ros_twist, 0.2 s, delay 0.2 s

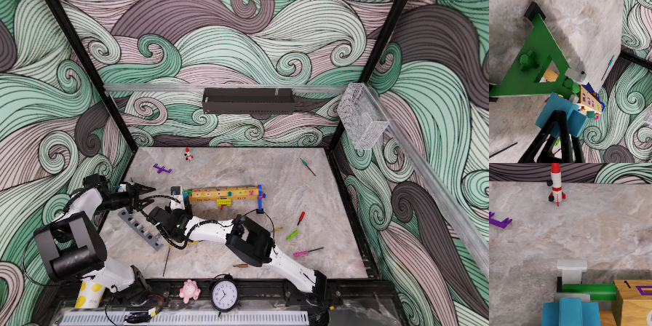R 336 198 116, 94 6 -34, 6 -100 0, 31. L 319 310 168, 48 -73 -49, 50 -23 84, 51. Camera -134 -53 896, 65 -1 -76, 0 -100 1

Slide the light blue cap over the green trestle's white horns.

right_twist: {linear: {x: 0.004, y: 0.003, z: 0.001}, angular: {x: 0.00, y: 0.00, z: 0.00}}
right_gripper: {position: 0.000}
left_twist: {linear: {x: 0.000, y: 0.000, z: 0.000}, angular: {x: 0.00, y: 0.00, z: 0.00}}
left_gripper: {position: 0.052}
